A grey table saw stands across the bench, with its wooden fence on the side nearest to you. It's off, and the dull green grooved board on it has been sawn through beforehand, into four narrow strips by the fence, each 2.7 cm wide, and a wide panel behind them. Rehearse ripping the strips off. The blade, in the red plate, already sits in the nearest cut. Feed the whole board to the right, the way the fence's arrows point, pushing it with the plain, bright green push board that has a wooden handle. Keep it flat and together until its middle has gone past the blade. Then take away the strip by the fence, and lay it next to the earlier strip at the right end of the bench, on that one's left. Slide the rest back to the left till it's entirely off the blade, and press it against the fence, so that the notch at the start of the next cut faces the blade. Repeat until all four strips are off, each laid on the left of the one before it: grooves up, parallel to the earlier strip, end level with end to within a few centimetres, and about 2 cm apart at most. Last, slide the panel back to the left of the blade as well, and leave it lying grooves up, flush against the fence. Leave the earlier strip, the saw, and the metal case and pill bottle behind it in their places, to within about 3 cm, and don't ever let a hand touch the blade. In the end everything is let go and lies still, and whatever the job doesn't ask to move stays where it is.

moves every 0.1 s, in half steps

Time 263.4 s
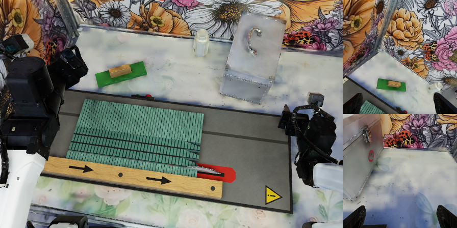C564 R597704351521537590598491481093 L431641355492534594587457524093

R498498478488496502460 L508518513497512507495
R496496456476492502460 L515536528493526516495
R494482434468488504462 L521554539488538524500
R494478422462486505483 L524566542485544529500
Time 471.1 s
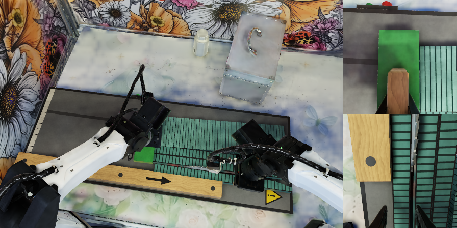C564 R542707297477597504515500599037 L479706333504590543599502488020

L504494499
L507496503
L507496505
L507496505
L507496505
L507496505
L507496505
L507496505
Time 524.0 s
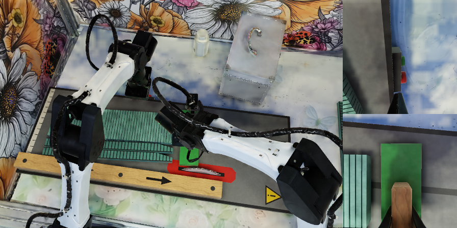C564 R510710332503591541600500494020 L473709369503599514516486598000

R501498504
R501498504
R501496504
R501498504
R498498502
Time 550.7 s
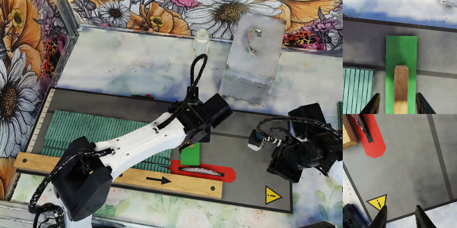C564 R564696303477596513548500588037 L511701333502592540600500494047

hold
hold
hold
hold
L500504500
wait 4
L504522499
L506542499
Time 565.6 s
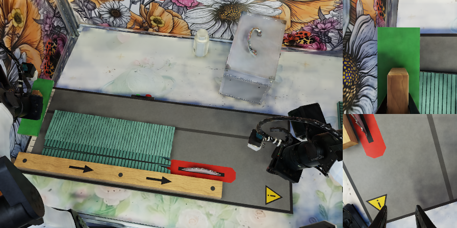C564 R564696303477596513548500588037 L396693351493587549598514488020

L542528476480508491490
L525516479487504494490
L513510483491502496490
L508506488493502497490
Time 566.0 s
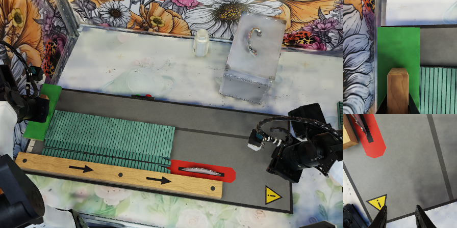C564 R564696303477596513548500588037 L400696349496590543598511485020

L505504495
hold
hold
L501498504
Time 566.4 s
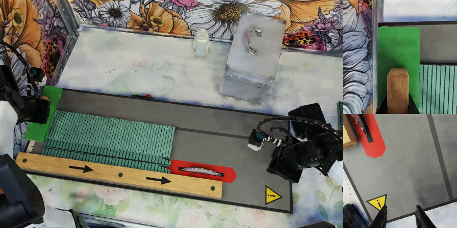C564 R564696303477596513548500588037 L400696348497591541598510485020

L501498504
L501496504
L499496504
L499496504
L499496504
L498496502
L499494504
L498494502
L483500507505502503490
L468506512507502505490
L470506514507502503490
L465512510507500503490
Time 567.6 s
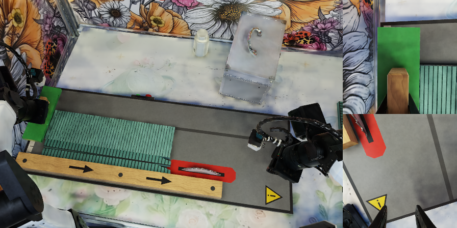C564 R564696303477596513548500588037 L398698348496591541598511484020

L469512508
L471514507505500503490
L479518506
L485520505
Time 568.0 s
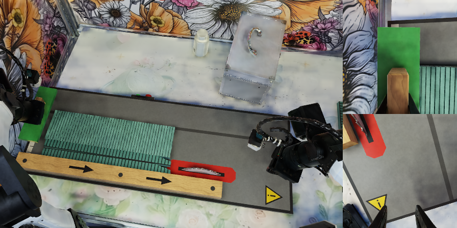C564 R564696303477596513548500588037 L394700349495590542598513484020

L490522502504500501490
L493524497
L497528494
L497524494
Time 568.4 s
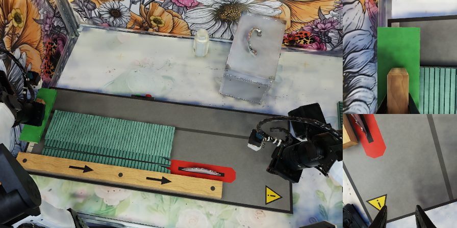C564 R564696303477596513548500588037 L394702349494590543598514484020

L497516496
L496512499
L495510497
L497512496
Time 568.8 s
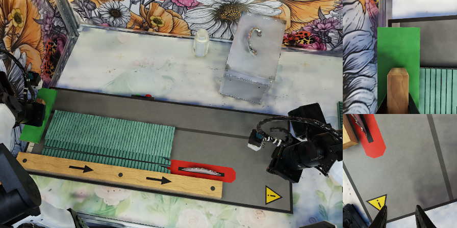C564 R564696303477596513548500588037 L393703350494590544598514484020

L497512494
L499512494
L499510494
L500504498
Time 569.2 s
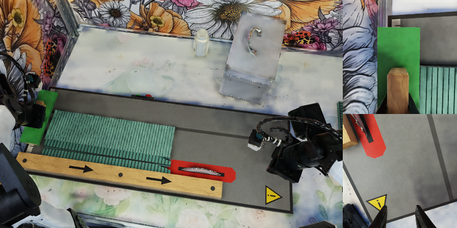C564 R564696303477596513548500588037 L393704349494590543598514485020

hold
hold
hold
hold
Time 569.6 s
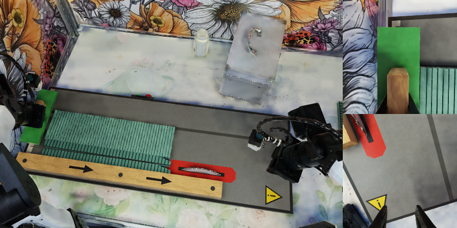C564 R564696303477596513548500588037 L393704349495589544598514484020

hold
L500512498500500498490
L500522498
L500522498
L503514493
L506502491
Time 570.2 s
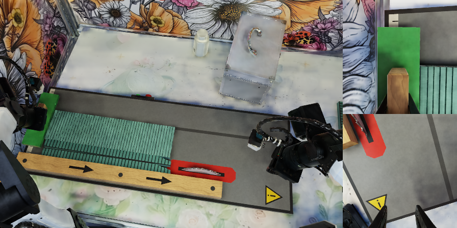C564 R564696303477596513548500588037 L393708348496590543598512484020

L505496493
L504496491
L504494491502500500490
L508496488
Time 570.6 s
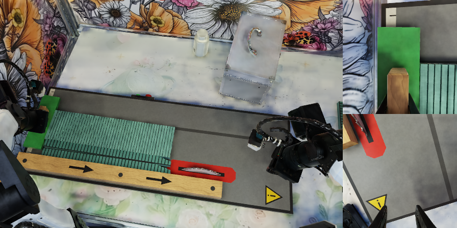C564 R564696303477596513548500588037 L393710347496590543598512484020

L510494486
L510492488
L510494490
L510494490
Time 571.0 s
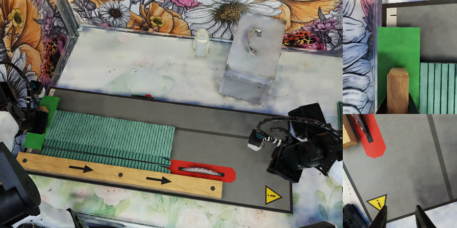C564 R564696303477596513548500588037 L393710347495590544598513485020

L510494490
L510494490
L510494490
L510496490
L510496490
L509496492
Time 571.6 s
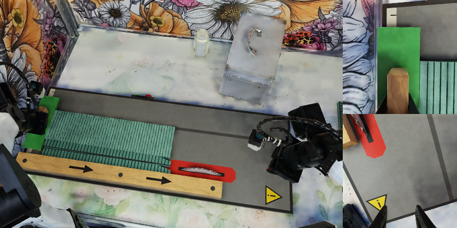C564 R564696303477596513548500588037 L393709346495589544598514484020

L509498492
L507500495
L505500495
L506500497
L504500499
L504500499
L504500499
L504500499
L504500499
L504500499
L504500499
L504500499
L504500499
L504500499
L517506493496502491490
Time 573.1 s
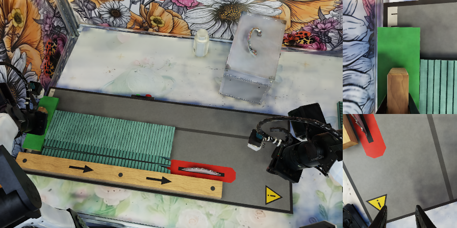C564 R564696303477596513548500588037 L393709345494590544598513485020

L530514488493504485490
L542518484492504479490
L555522478489504475490
L566526474488506470490
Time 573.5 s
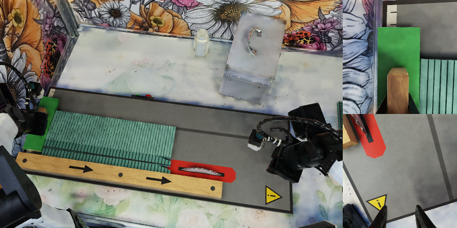C564 R564696303477596513548500588037 L394709345496590543598511487020

L576530470485508464490
L585532466485508460490
L597536462482508456490
L602536459482508455490
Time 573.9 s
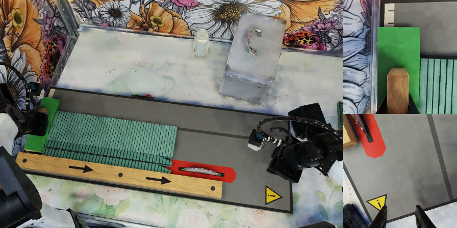C564 R564696303477596513548500588037 L395709344497590543599510487020

L610538458481508453490
L614538455481508453490
L618540454479506451490
L618540454479506451490
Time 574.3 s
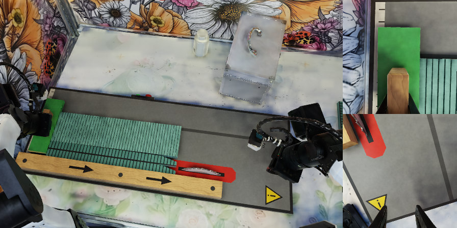C564 R564696303477596513548500588037 L399709343500591542599506487020

L616538455479506453490
L617538452482506455490
L619536452482506458490
L624538453480506459490
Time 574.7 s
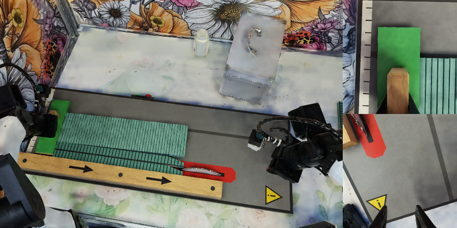C564 R564696303477596513548500588037 L404709342503591542599503488020

L622538454481508461490
L616536457481508463490
L608532458484508466490
L605530461484508468490
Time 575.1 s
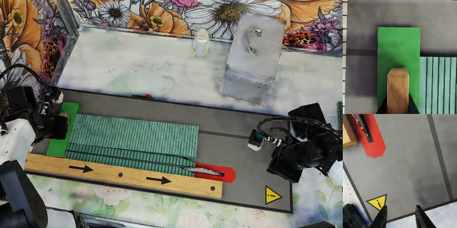C564 R564696303477596513548500588037 L412710340506591540599499488020

L603528461486508470490
L603526463487508472490
L605526465487508472490
L608526466487510474490
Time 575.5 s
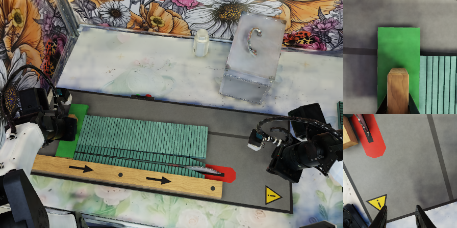C564 R564696303477596513548500588037 L419710339507591540599498488020

L606524469489510475490
L606522471489510475490
L603520473492510477490
L601518476494510477490
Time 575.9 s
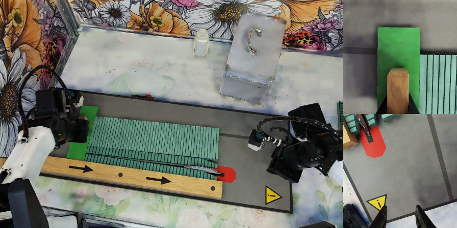C564 R564696303477596513548500588037 L428710337508592539599497488020

L600516478494510477490
L598516482496510478490
L597514487496512478490
L599512488498512478490
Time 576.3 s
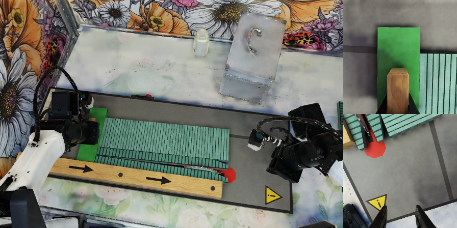C564 R564696303477596513548500588037 L436710336507592538599497488020

L600510490500512478490
L602510492500512478490
L603508494502512475490
L605508495502512475490
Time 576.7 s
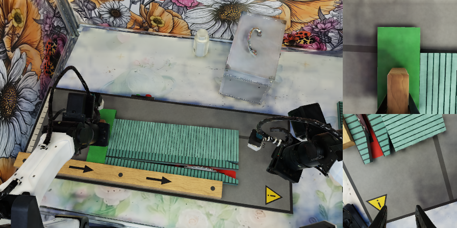C564 R564696303477596513548500588037 L443710334506592538599498489020

L607506497502514475490
L612504500501514473490
L612504502503514473490
L611502504503514473490
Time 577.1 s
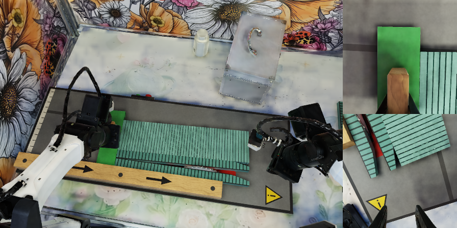C564 R564696303477596513548500588037 L451710333506592538599498489020

L611502506503514471490
L611500508501514471490
L614498510501512469490
L620496511500512467490
